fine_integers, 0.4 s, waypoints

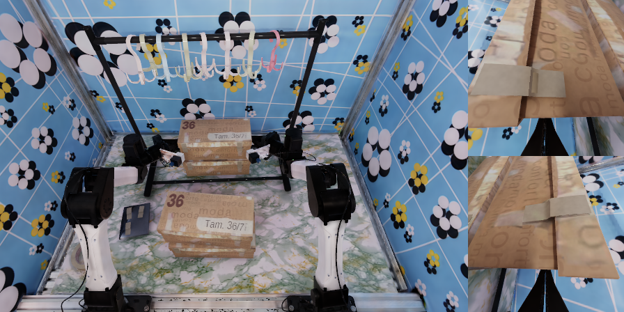R 563 -120 165, 61 78 -13, 20 1 98, 0. L 551 176 161, 67 -73 -13, -20 -1 -98, 0. Camera -118 -51 879, 64 1 -77, 0 -100 -1
56257,-11978,16463,8566,19635,18159,0,55130,17564,16059,-9179,19022,-17681,0

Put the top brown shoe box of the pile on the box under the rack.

55327,-11307,15010,8033,20025,18517,0,54233,16726,15114,-8590,19353,-18014,0
